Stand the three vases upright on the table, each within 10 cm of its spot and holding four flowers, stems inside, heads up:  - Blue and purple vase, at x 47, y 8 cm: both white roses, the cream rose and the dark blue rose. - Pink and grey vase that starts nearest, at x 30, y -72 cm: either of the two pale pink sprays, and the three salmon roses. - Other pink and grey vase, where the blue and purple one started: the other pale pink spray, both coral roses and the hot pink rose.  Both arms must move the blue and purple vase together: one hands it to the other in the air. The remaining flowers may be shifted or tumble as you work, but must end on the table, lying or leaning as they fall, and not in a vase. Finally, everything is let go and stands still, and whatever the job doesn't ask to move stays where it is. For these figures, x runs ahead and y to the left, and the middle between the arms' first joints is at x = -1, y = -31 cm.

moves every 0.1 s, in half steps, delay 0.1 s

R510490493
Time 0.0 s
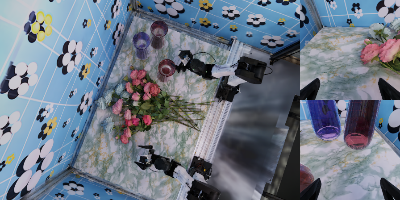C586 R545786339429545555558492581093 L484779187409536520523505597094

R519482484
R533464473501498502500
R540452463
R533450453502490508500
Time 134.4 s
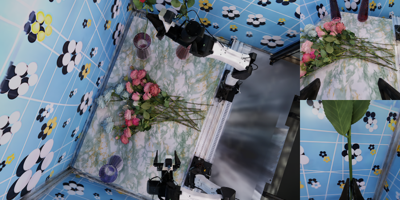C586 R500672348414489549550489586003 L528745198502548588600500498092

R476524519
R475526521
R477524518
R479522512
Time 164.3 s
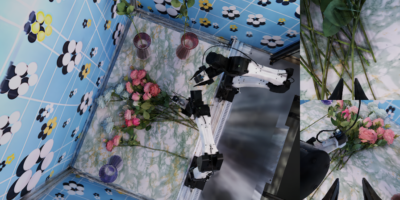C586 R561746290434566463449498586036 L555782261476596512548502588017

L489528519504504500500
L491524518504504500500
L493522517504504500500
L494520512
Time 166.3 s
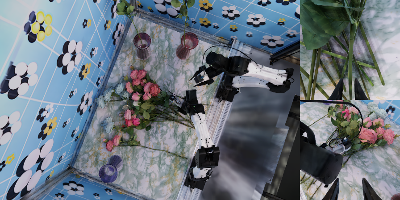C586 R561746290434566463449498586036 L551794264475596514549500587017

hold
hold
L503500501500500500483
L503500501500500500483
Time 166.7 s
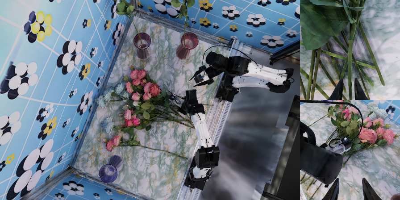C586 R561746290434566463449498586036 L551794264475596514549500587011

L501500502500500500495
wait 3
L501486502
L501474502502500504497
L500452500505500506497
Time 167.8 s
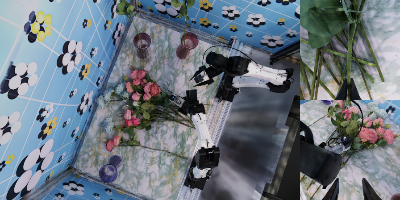C586 R561746290434566463449498586036 L551791263474595514549501587004

L478334473524500535497
L476350469521498534497
L476374465518498532497
L480420472510498524497
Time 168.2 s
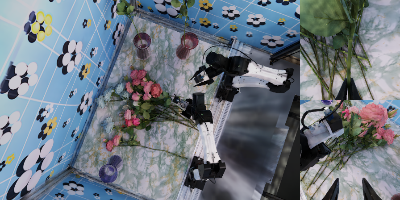C586 R561746290434566463449498586036 L550770261463590524550498587004

L485452478504498518497
L489472483502498513497
L495478485501500511497
L496478487502500508497
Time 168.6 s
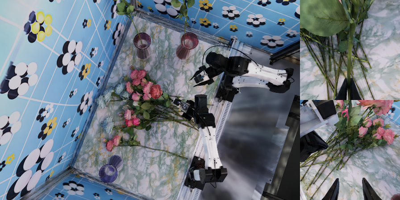C586 R561746290434566463449498586036 L548765259458587525549498587004

L496478487502500508497
L496476491503500507497
L497478493503500505497
L496486497
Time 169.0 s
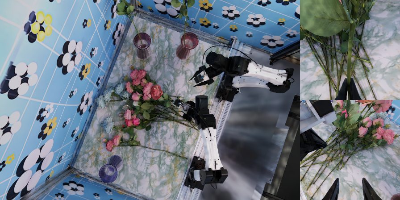C586 R561746290434566463449498586036 L548763258456586525549500587004

hold
hold
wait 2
L495500476501490502497
L491498449501482502497
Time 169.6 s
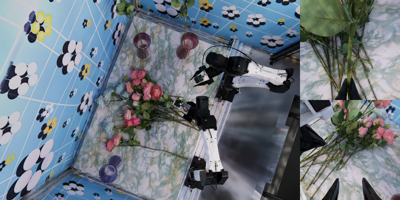C586 R561746290434566463449498586036 L548762257454585526549500587004

L487496422502474504497
L483486410504468505497
L478484409507464505497
L482490435504470505497
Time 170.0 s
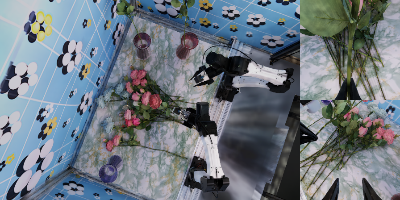C586 R561746290434566463449498586036 L547762248452585521543502590004

L483496433504470503497
L479500426502468504497
L477500407502464504497
L478494428503470505497
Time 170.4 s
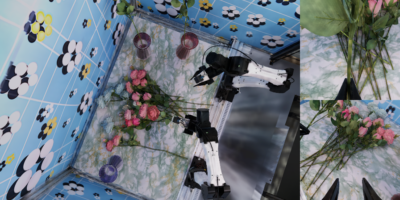C586 R561746290434566463449498586036 L545760238448584517531500595004

L478492428503468505497
L479496421501466506497
L476500405500462504497
L480498423500470504497
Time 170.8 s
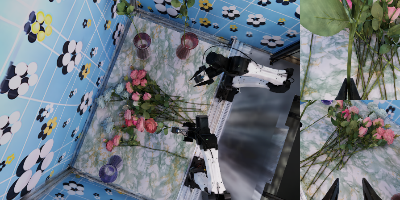C586 R561746290434566463449498586036 L543759227444582511518499598004

L479496421500470504497
L480500417498468505497
L476502400497464504497
L480500423497470504497
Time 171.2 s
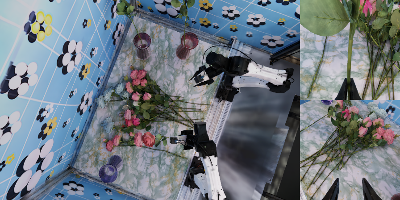C586 R561746290434566463449498586036 L540758213441581503503498600004

L479504424498472501497
L477510420496472497497
L471516403496470495497
L480510427497478495497
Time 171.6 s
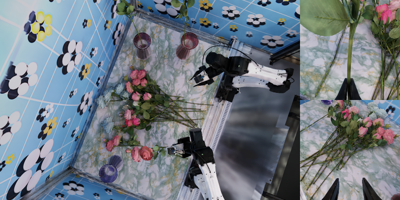C586 R561746290434566463449498586036 L535758201441581496489497599004

L483514433498480492497
L480522432498482487497
L473530417498478483497
L485524443499486485497
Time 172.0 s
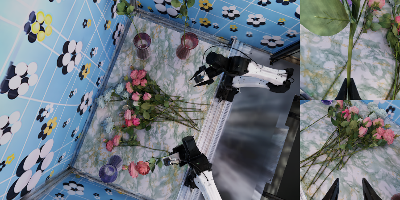C586 R561746290434566463449498586036 L530759189443581488475497597004

L485522452502490486497
L484526448503490483497
L475530430504484480497
L484524454504492485497
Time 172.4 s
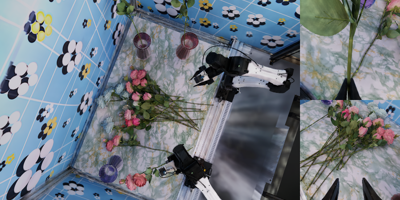C586 R561746290434566463449498586036 L526761177449584482463498593004

L486536467507496483497
L482550468510496480497
L482550467510494480497
L485562487515500480497
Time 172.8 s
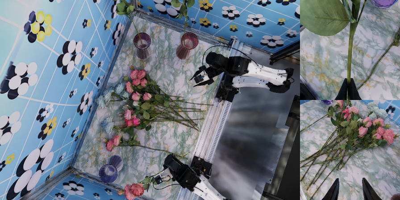C586 R561746290434566463449498586036 L523765166457587477454501589004

L486576507516506479497
L488576512516508479497
L487572515515506481497
L485560520518506487497
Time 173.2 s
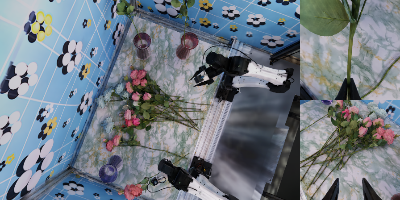C586 R561746290434566463449498586036 L522776163467592480454503589004

L487556520516504488497
L490544516514504491497
L492536515513502494497
L494532514513502494497
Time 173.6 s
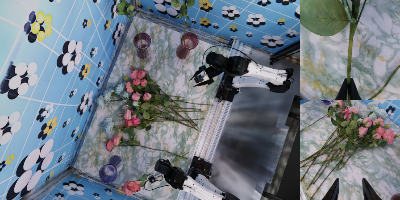C586 R561746290434566463449498586036 L520782163471594483455502589004

L494534512510500493497
L498534510510500493497
L498528510508500494497
L498524510509500496497
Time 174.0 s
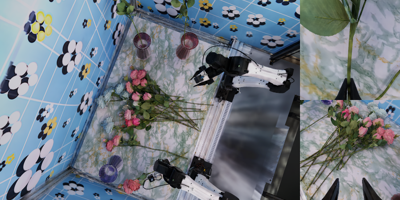C586 R561746290434566463449498586036 L520786164473595485456501590004

L498526510509500496497
L500528509508500494497
L502524508508500494497
L500518509508500494497
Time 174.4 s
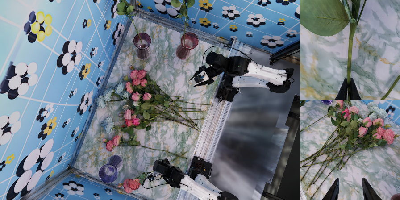C586 R561746290434566463449498586036 L520789164473595486456501590004

L500514509507498497527
L502512508506498495527
L502512508506498495519
L503512507506498495500
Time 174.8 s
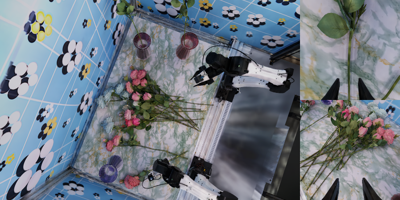C586 R561746290434566463449498586036 L519789164473595487456500590029

L503510505505498496500
L502506504
L504504503
L503504501
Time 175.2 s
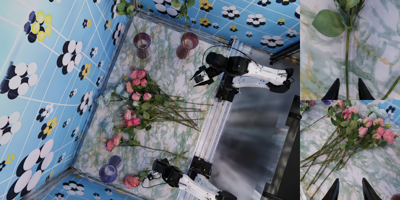C586 R561746290434566463449498586036 L519790165475596489456499590029

hold
hold
hold
hold
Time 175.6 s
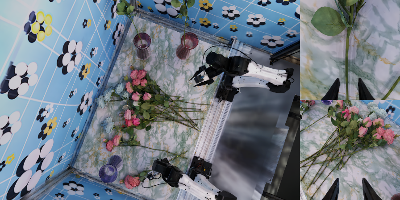C586 R561746290434566463449498586036 L519791165476596489456499590029

R498506492501506493500 L505478502
R497514486500512487500 L511456504
R498522477503520479500 L516426510501502502500
R496526478506528475500 L516402514502504504500
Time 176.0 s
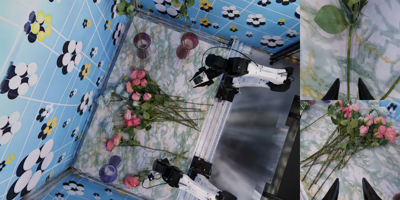C586 R561747288436568464450500587036 L520789165477597489455500589029

R497522488507528477500 L517414512502506504500
R494522492507536474495 L519428511498514501500
R493522490508540471495 L520440510496524502500
R492524479509542469495 L511444517496536506500
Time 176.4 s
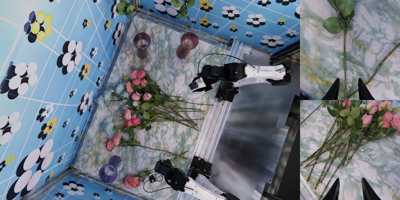C586 R561752283443576470457504590034 L521778167473596491457496590029

R495526480509546469500 L500446522497546512500
R495526485511550468500 L493452526498554514500
R495524485511550468500 L488454530497558517500
R497522484511550468500 L484452532500562518500
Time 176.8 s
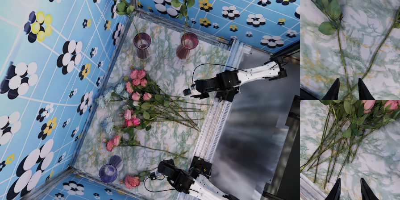C586 R561757276454587481471506596030 L522772170469595495473496596029

R498524483511548468500 L480448536502562521500
R502526481511546468494 L477446540502564523500
R503526479513544467494 L476444543503564525500
R503532483513540472495 L474444544503564525500
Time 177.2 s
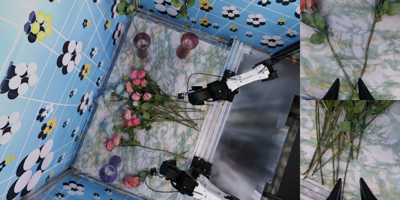C586 R560763270470595493493505600026 L522767174463593504503496600029

R501536488510536475500 L474442544504564527500
R500546500510526484500 L474442544506564526500
R495552504507518492500 L475440541507562528500
R492548506506510499500 L480442541511562528500
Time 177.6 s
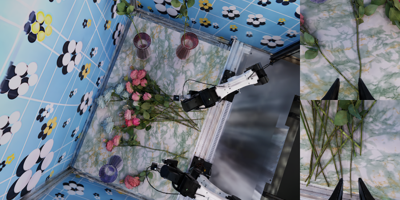C586 R560770267482598499509502600023 L521763179460590515530497595029

R493550508506506499500 L483442544516562528500
R492534506507502501500 L491444545520562528500
R492520506505502502500 L497446548525562528500
R495508507505502502500 L501448548527562529500
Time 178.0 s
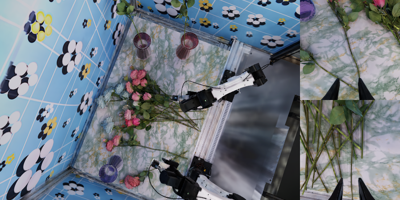C586 R560776267484599500511502599023 L520760182459587528550495587029

R497506508507502501500 L504452549529564528500
R502508508506500499500 L508458549528564526500
R502508508506500499500 L513462549529566524500
R503508510506502499500 L516464550529566524500
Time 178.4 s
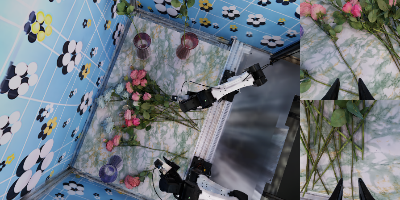C586 R559776266482598500511502599023 L521755186462578550572491569029

R503506507 L515464548529566524500
R502504504 L517464549530564525500
L521460548532564525500
L522458545532564525500
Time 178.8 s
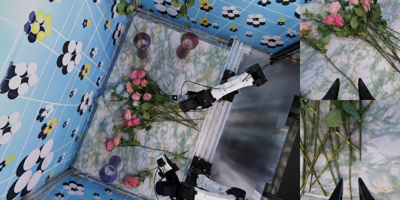C586 R559777268482598502512500599023 L523753190473569567587489547029

L522456541531560523500
L518454533527548523500
L518450532527542523500
L518452529526540521500
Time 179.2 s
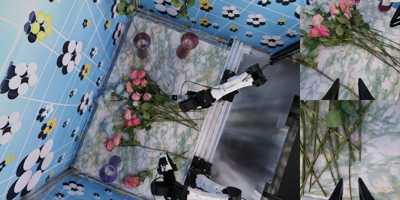C586 R559777268482598503512499599023 L525752194487561578596490525029

L516456528525540519500
L515458526525538519500
L517458525527538518500
L514460520523528515500
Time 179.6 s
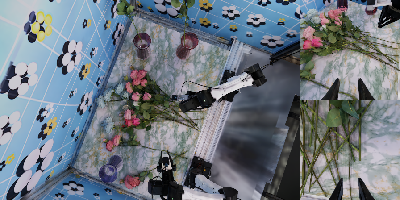C586 R559777268482598503512499599023 L526750196497555583600494508029

L511462514519518511500
L510464511514512511500
L507466510512508507500
L504468509512506507500
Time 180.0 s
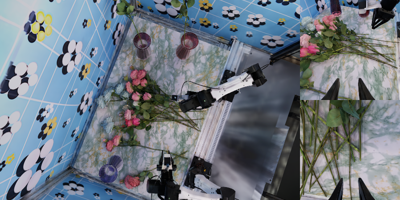C586 R559777268482598503512499599023 L527749197502552586600497499029

L504470509512504506500
L503476507509504505500
L503482505506502504500
L502490504
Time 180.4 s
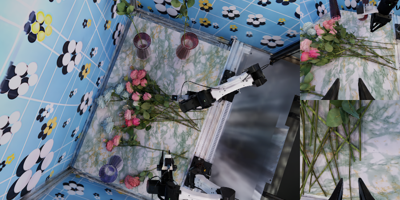C586 R559777268482598503512499599023 L528746198503548587600499498029

L503496501
hold
hold
hold
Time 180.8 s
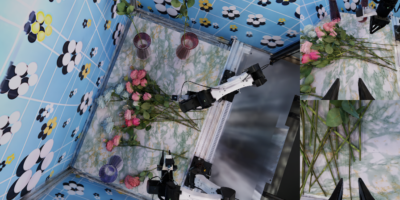C586 R559777268483598503512499599023 L528745198503547588600500497029

hold
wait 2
R498512501500500500493
R496524500500500500493
R489544501
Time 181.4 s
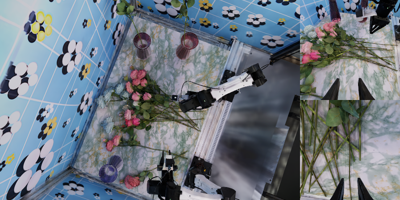C586 R560778268483598503512499599019 L528745198503547588600500497029

R481558498
R477560498
R473556495496498506500
R471546496496498506500
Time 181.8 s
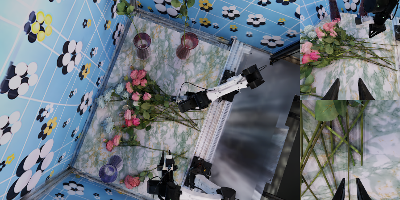C586 R560786268486599504512497599017 L528745198502547588600500497029

R470542497495500507500
R475526499496498506500
R479524499496498506500
R481520498496498506500
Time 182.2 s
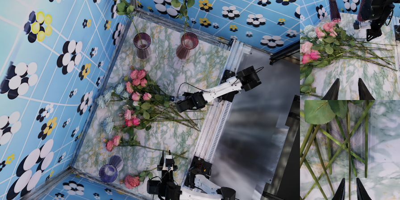C586 R558793268485599504513498599017 L528745198502547588600500497029

R484520499
R485520501
R485518501
R486520503
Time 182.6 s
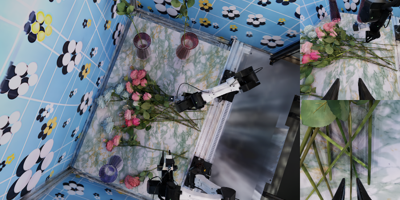C586 R557796268484599503513499599017 L528745198502547588600500497029

R487516502
R490516503
R487516502
R490514503
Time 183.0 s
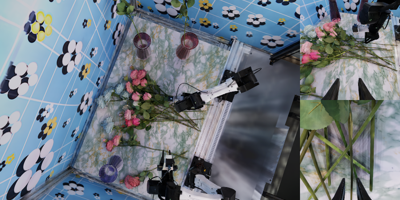C586 R556798268483599503513499599017 L528745198503547588600500497029

R490510503
R492504502
R492502502
R492502502
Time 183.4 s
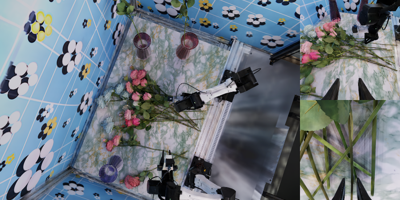C586 R556799268483599503513499599017 L528745198503547588600500497029

R493504503
R495502503
R496502502
hold
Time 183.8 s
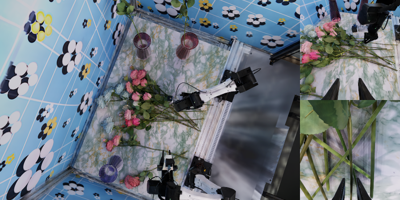C586 R555799268483598502513500599017 L528745198503547588600500497029

hold
hold
hold
R500500500502500499483
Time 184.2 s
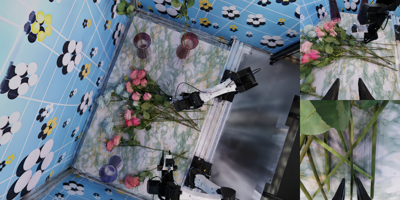C586 R555799268483598502512500599017 L528745198502547588600500497029

R500500500502500499483
R500500500500500500495
hold
hold
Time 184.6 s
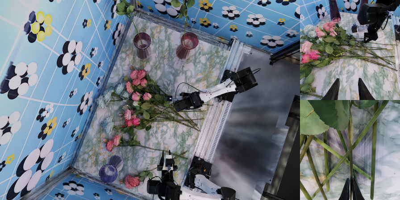C586 R555799268483598502512500599004 L528745198502547588600500497029

hold
R500488500501500502497
R500474500
R500452500502500508497
R498430501503500514497
R494400505503500525497
R487378506503500534497
R485364510505502542497
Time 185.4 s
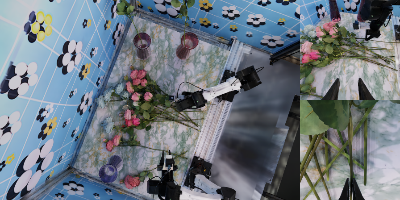C586 R557795269482598503512499599004 L528745198502547588600500497029

R486362516506502544497
R489360523507504547497
R490358529508504549497
R492352533509504551497
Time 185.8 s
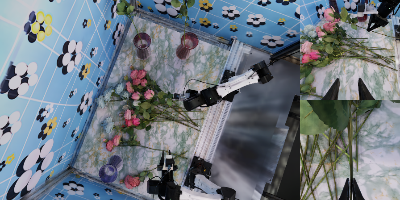C586 R555777270463593504511500599004 L528745198502547588600500497029

R491348536510502553497
R490362534508502549497
R492378530508502545497
R493416521506502530497
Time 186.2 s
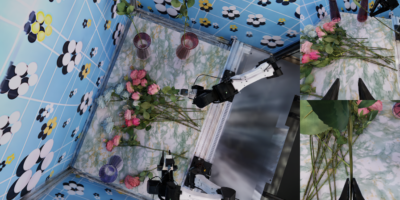C586 R554756275441580507512499599004 L528745198502547588600500497029

R493442512505502520497
R494460505503502514497
R495466503502502513497
R494466501500500513497
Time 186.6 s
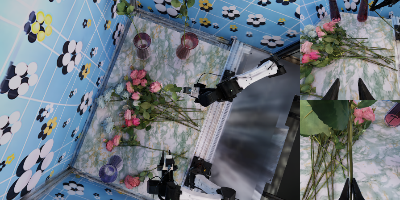C586 R554752277437577510512497599004 L528745198502547588600500497029

R494466501500500513497
R494468501499500512497
R493472499498500510497
R495482498497500508497
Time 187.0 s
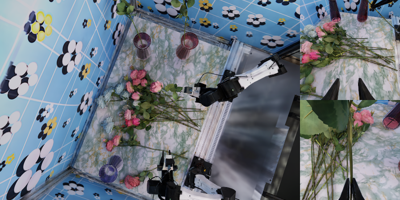C586 R554749278434575510512497599004 L528745198502547588600500497029

R496494497
hold
hold
R500504500
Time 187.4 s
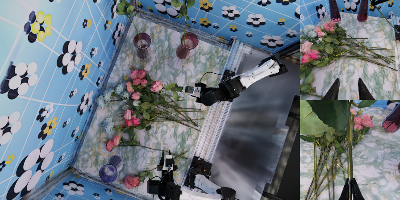C586 R553747277432573510512498599004 L528745198502547588600500497029

R500506500
R500506500
R503506501
R503506501
